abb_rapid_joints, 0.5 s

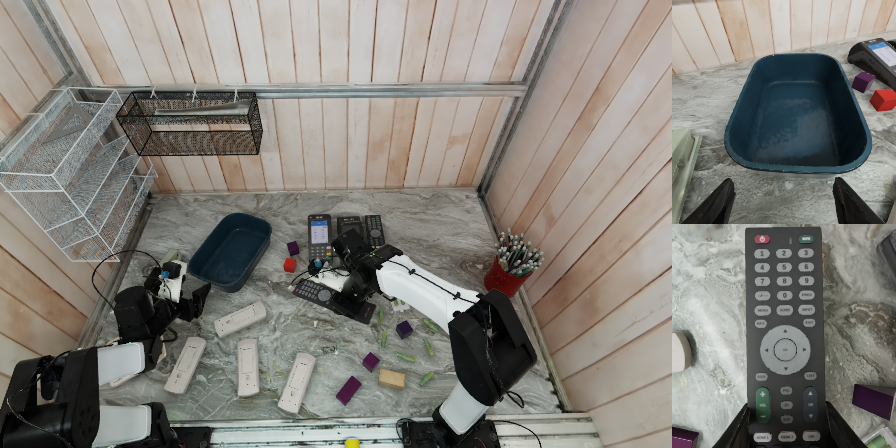R joints 34 93 67 -45 -9 -27, 280 -83 96, 16 32 -93, 88 -47 -1, 50. L joints 11 77 15 41 27 13, 342 289 94, 89 -31 -35, -34 -94 -4, 71. Camera -138 -68 891, 64 -1 -77, -2 -100 -1
T_ROB_R: MoveAbsJ [33.8,92.8,66.6,-45.0,-9.3,-26.6], vmax, fine, tool0;
T_ROB_R: g_MoveTo 50.1;
T_ROB_L: MoveAbsJ [10.6,77.4,14.6,40.7,26.9,12.7], vmax, fine, tool0;
T_ROB_L: g_MoveTo 70.8;

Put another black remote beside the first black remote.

T_ROB_R: MoveAbsJ [22.9,95.4,72.8,-45.1,-8.2,-21.6], vmax, fine, tool0;
T_ROB_R: g_MoveTo 37.6;
T_ROB_L: MoveAbsJ [14.7,73.3,18.4,17.5,42.4,30.4], vmax, fine, tool0;
T_ROB_L: g_MoveTo 70.3;
